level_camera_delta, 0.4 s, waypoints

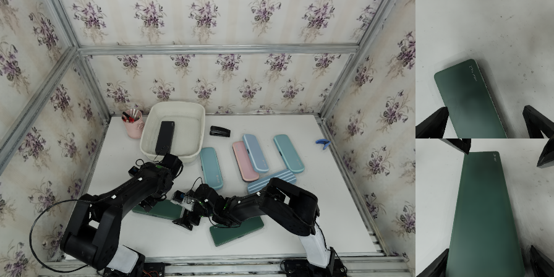R -105 865 362, -81 55 19, 23 0 97, 87. L -211 813 401, -38 89 24, 56 1 83, 86. Camera 878, 0 77 64, 100 -1 0

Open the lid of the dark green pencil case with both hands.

R495498496498498500458 L500500500500500500501
